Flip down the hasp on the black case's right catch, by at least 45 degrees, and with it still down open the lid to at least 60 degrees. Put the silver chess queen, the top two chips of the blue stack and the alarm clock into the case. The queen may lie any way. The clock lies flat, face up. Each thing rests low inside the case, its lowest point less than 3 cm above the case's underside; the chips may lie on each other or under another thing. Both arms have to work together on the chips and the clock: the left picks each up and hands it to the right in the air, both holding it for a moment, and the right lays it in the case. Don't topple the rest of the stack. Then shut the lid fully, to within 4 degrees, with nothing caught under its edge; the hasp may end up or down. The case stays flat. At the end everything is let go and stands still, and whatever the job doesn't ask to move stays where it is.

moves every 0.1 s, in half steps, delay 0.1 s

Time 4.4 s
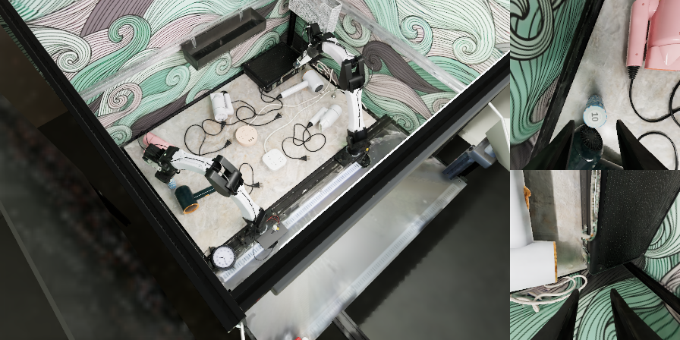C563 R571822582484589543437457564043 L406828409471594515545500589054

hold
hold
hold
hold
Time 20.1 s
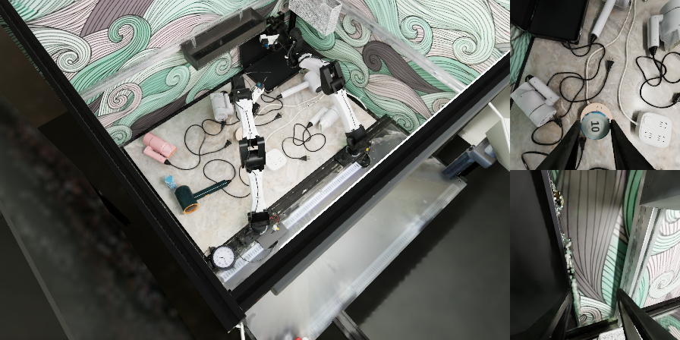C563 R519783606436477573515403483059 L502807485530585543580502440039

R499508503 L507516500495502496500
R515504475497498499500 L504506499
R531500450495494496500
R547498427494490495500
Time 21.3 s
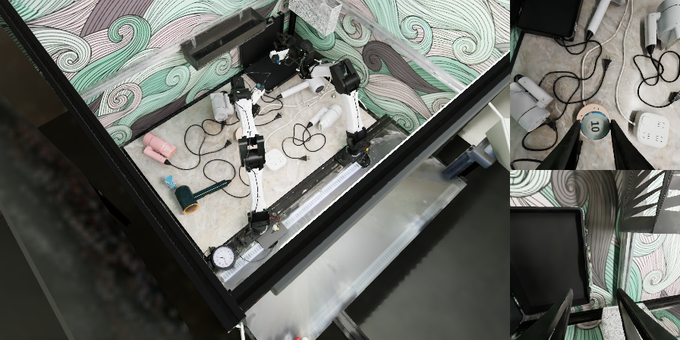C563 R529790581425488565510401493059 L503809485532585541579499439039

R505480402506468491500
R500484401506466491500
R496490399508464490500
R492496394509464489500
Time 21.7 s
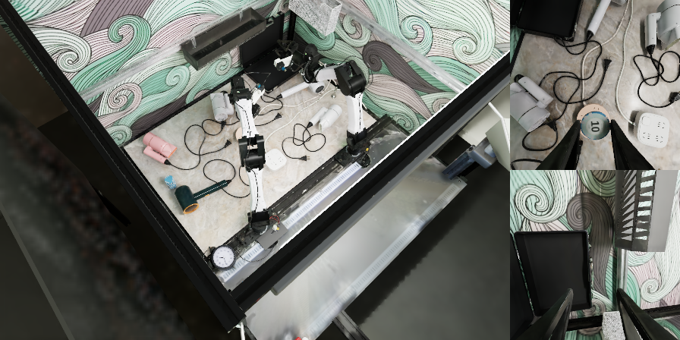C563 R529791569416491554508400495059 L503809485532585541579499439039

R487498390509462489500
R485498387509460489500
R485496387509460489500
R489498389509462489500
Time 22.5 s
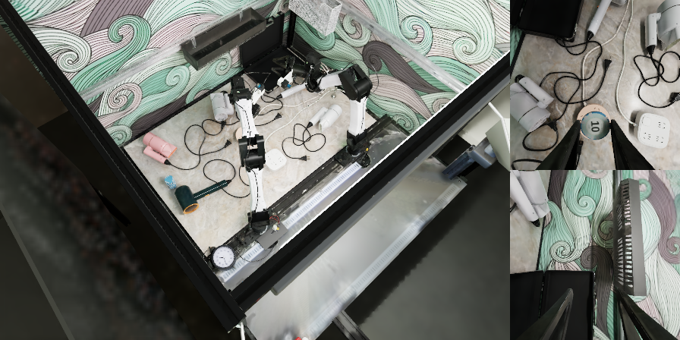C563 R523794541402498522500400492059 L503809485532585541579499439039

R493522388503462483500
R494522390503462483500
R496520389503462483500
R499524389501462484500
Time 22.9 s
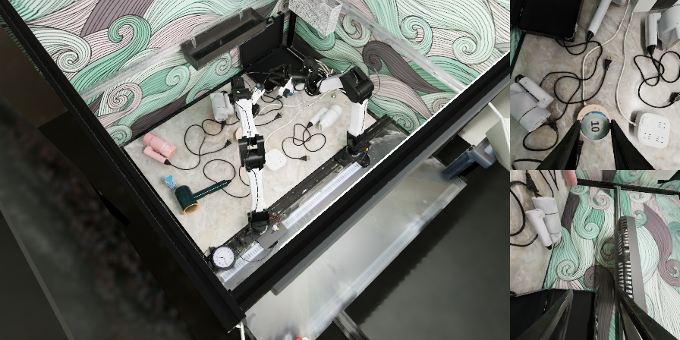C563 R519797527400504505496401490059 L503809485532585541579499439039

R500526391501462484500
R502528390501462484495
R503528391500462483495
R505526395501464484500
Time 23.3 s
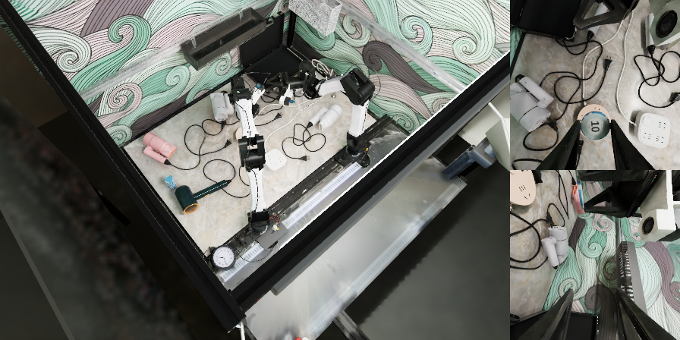C563 R516801513401509488492401488055 L503809485532585541580499439039

R509520418501472487500
R513518430499476488500
R516518438499478488500
R516514438498478489500
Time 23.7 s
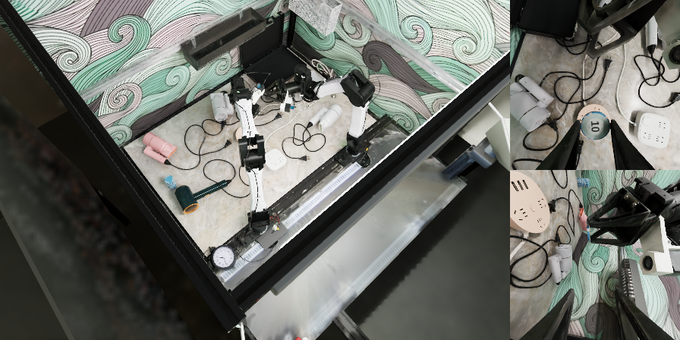C563 R514804503404514477489402487055 L503809485532585541580499439039

R515508441499480491500
R515504448500482493500
R517500454499484496500
R518500459499486496500
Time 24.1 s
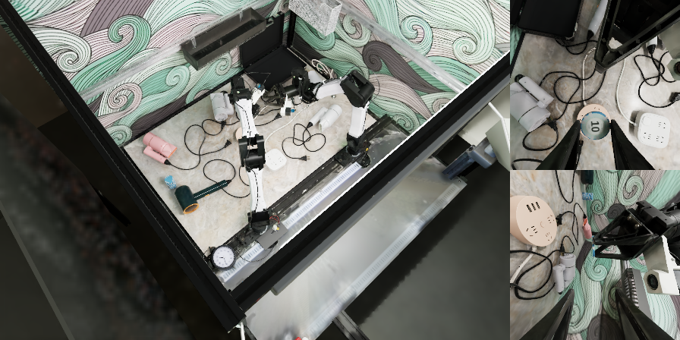C563 R514806498406517470487402486055 L503809485532585541580499439039

R517498461499486496500
R517498461499486496500
R517498461499486496500
R517494469501488497500
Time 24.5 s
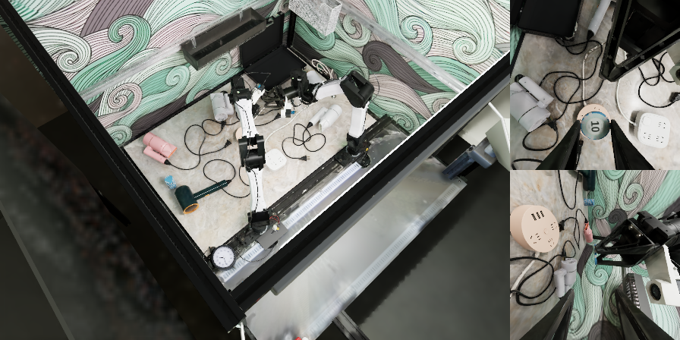C563 R513807495407518467486402486055 L503809485532585541579499439039

R518492473499490498500
R519488478499492498500
R517488479499492498500
R518488480499492498500
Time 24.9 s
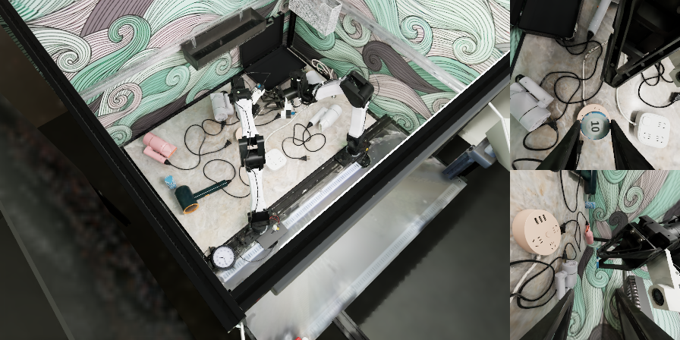C563 R513808494408519466485402485055 L503809485532585541579499439039

R518488480500492500500
R515488483500494500500
R511498488
R509510492
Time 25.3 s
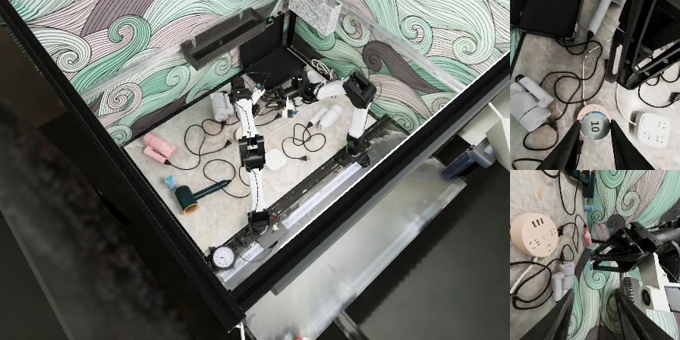C563 R515804492408518464487402484055 L503809485532585541579499439039

R505516497
R502510499
hold
hold
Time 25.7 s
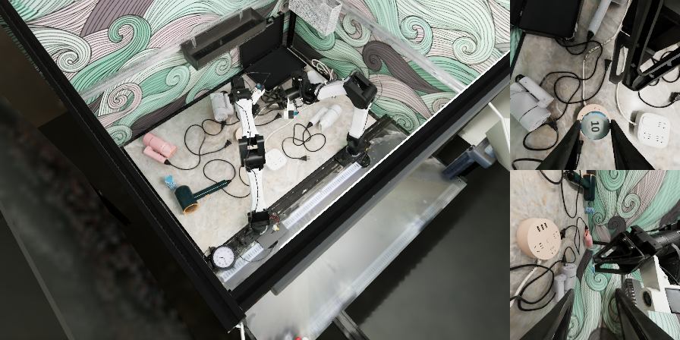C563 R516806492409519463485402485055 L503809485532585541579499439039

hold
R489504498
R478504493
R467506491
R461508496
R456508503
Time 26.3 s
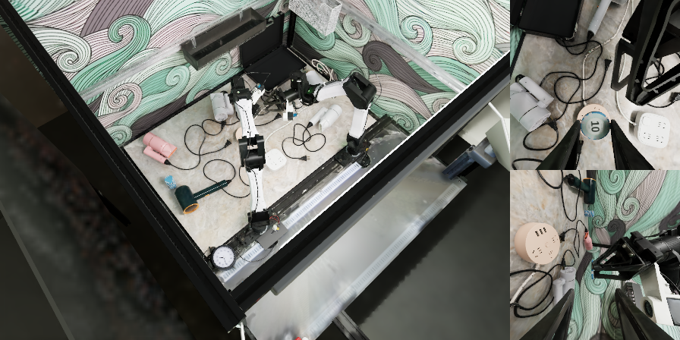C563 R513807488410520461485402485055 L503809485532585541579499439039

R454502507501506502500
R455498509501506502500
R458496510499506503500
R464498511499508503500
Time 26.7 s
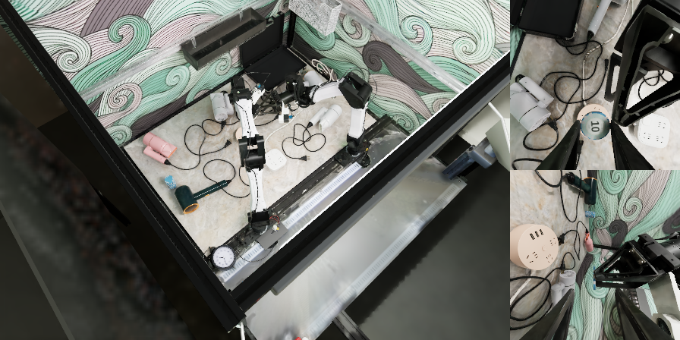C563 R508808486410520461485402484055 L503809485532585541579499439039

R472498512499508503500
R472498512501506502500
R469498512501506502500
R468498510
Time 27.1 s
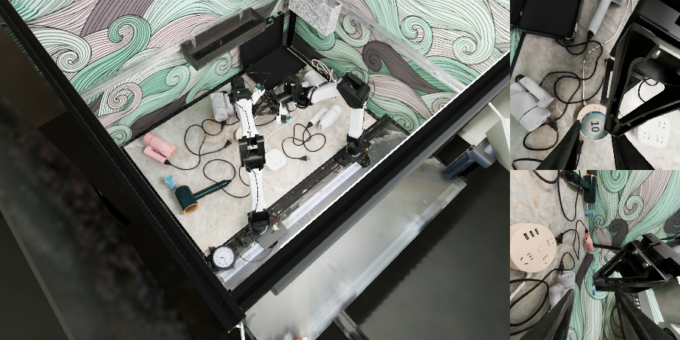C563 R506808486410520461485402484055 L503809485532585541579499439039

R468502507
R475502510
R480500509
R482500510
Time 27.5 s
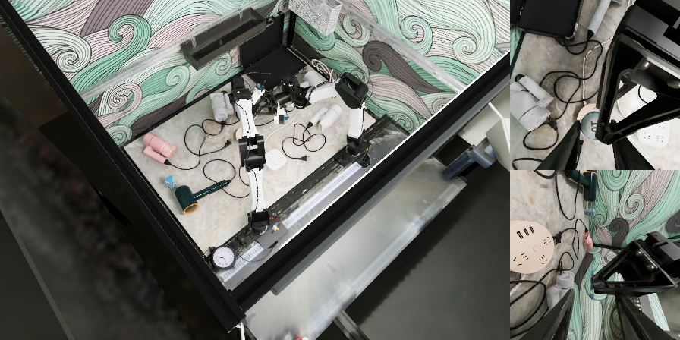C563 R504808486410520462485402484055 L503809485532586541580499439039

R484498509
R484498509499504503460
R484498509499504503460
R487498509499504503463
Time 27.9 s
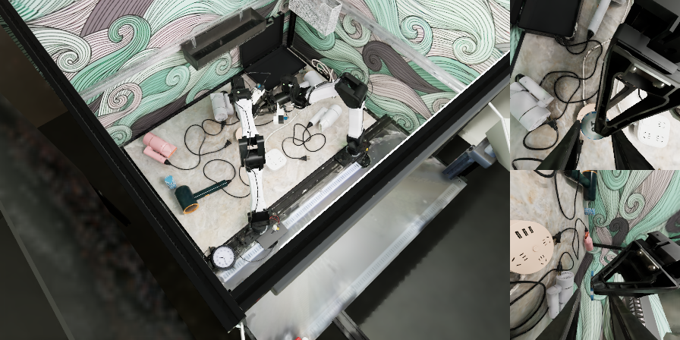C563 R503808486409520463485402484016 L503809485532586541580499439039

R491500508498502501484
R495492506
R496492505
R499492506
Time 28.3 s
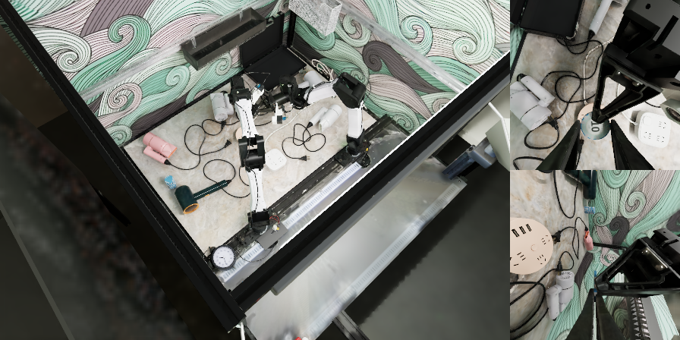C563 R502809486409520463485402485003 L502809485531586541580500440039

R498492504 L504500499
R498494504
R498494504
R499494503 L504500499
R499494503 L504500499
R499494503 L504500499
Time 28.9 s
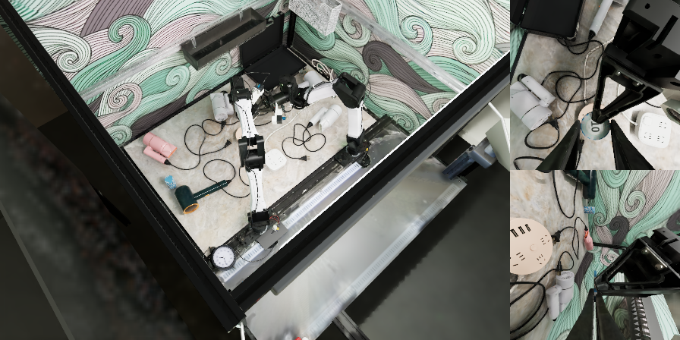C563 R502809486409520463485402486003 L502809485531585542580500440039

R498494501 L504500499
R500494500 L504500499
R500496500 L504500499
R500496500 L504500499
R500496500 L504500499
R500496500 L504502499
L504502499
L504504499
L504502499499502498518
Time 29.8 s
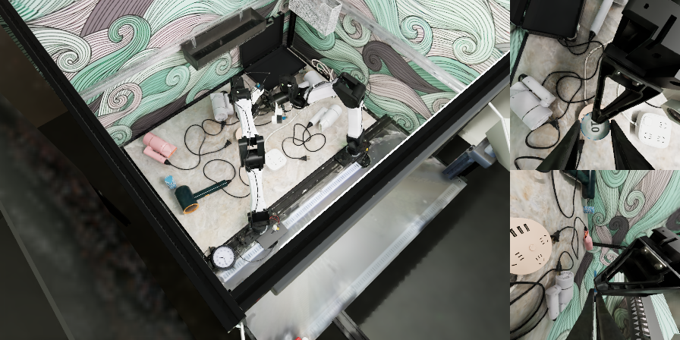C563 R502808487409519463485402486003 L502808485531585542580500440039

L504504499499502498518
L500504500499500498511
R503506498 L490504500
R503506498 L490504500
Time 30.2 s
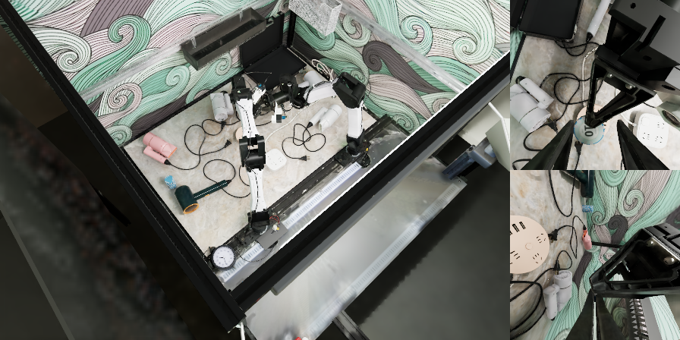C563 R502807487409519463486402486003 L504808485532585541579500439056

R503506498 L493504500
R529502514501502497498 L478488486499494498500
R555496527 L464472472499490498500
R576494533499504496498 L453458460497488499500
R577496552496514491498 L432462447497476502500
R565506555493518486498 L419468442501466504500
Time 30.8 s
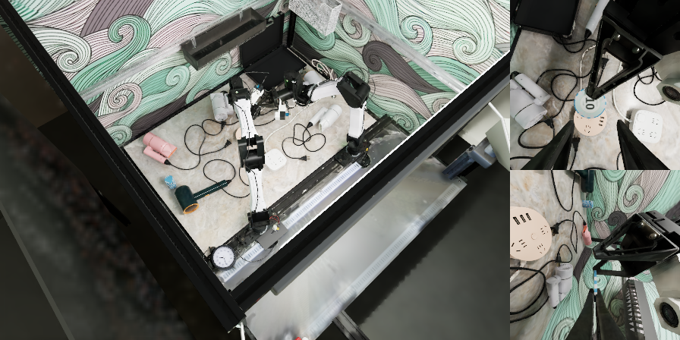C563 R509804495406518470486402485003 L500807481534586539581495442056

R551520545489518481498 L424478446502464506500
R548532552487522477498 L420488451502460506500
R548534559485526474498 L414494460501458509500
R545530559486526476498 L413500462500458510500
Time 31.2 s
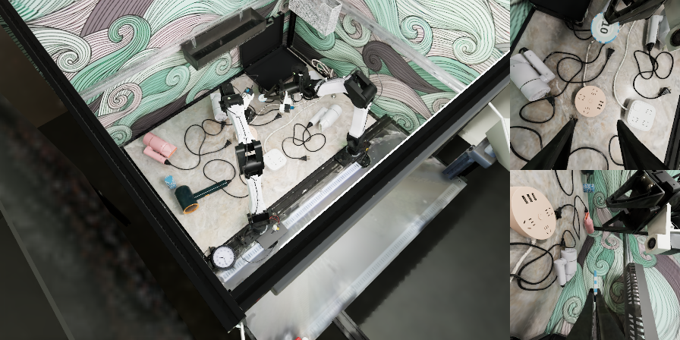C563 R515804505405523481479403490003 L492806471530586541589491455056

R546524563487528477498 L407498460501456512500
R544516567488530479498 L404498457502454513500
R539508563489528481498 L413496458502458513500
R539506568489530481498 L409496456500456514500
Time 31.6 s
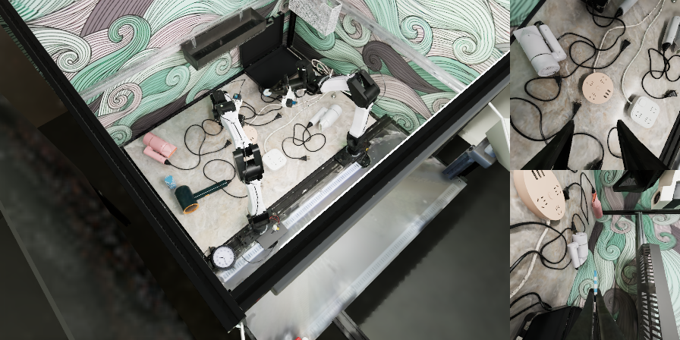C563 R522806517405531495469405498003 L481808464522587543596489473056

R539508570488532482498 L406496455499454513500
R537512564488530482498 L411500455499456513500
R538516569485530481498 L408500451497456514500
R537522572484532480498 L409500449497456514500
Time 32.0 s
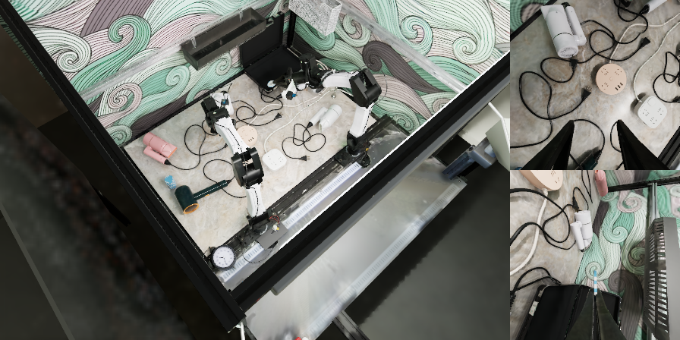C563 R526806529407537510464407505003 L471809457514588545599489491056

R534528571482530481498 L413500451497458514500
R534544574481532479498 L410500448496456512500
R532560575477532477498 L409500446496456512500
R532564575477532477498 L412500446496456512500
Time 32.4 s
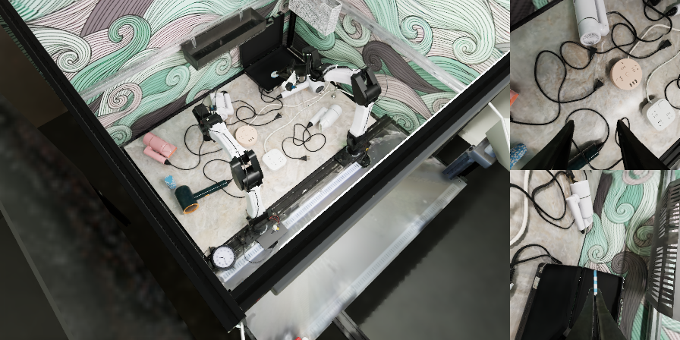C563 R530805541412542524460409513003 L461810450506590544599489510056

R532562578478532479498 L413502444495456513500
R530560579479532480498 L413500444495456513500
R528560580479532480498 L413500444495456513500
R527564581479532480498 L413502441495456513500
